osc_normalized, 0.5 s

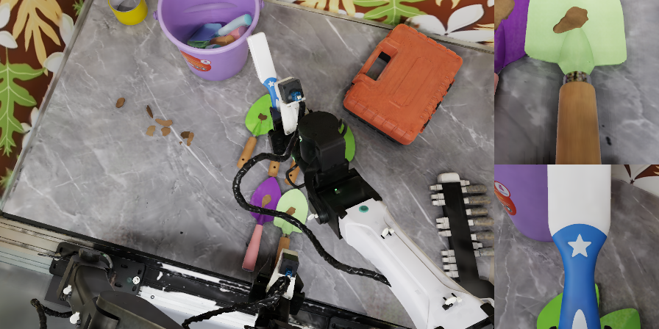R 398 5 151, 69 52 -50, 60 -80 0, 22. L 107 -77 16, 74 1 -67, -1 -100 -2, 46. Camera 146 3 756, 21 6 -98, 25 -97 0

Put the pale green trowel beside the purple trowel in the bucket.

[0.000, 0.000, 0.000, 0.000, 0.000, 0.000, 1.00, 0.000, 0.001, -0.006, 0.000, 0.000, 0.000, 0.01]
